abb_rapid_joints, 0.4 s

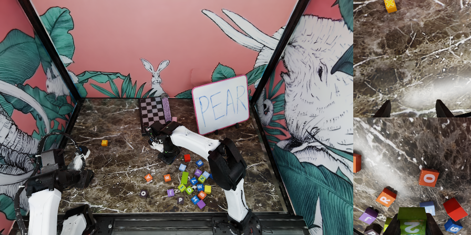R joints 47 115 92 -65 0 -9, 268 -22 86, 2 3 -100, 82 -57 0, 29. L joints 20 40 40 -64 14 28, 170 321 148, 47 -10 -88, -21 -98 -1, 54. Camera -136 -36 910, 63 -2 -78, -1 -100 2
T_ROB_R: MoveAbsJ [46.6,115.1,92.0,-65.3,0.4,-9.2], vmax, fine, tool0;
T_ROB_R: g_MoveTo 28.7;
T_ROB_L: MoveAbsJ [19.9,40.4,40.2,-63.8,13.8,27.7], vmax, fine, tool0;
T_ROB_L: g_MoveTo 53.9;

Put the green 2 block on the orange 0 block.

T_ROB_R: MoveAbsJ [43.3,125.1,102.7,-68.8,0.3,-2.8], vmax, fine, tool0;
T_ROB_R: g_MoveTo 18.8;
T_ROB_L: g_MoveTo 54.1;
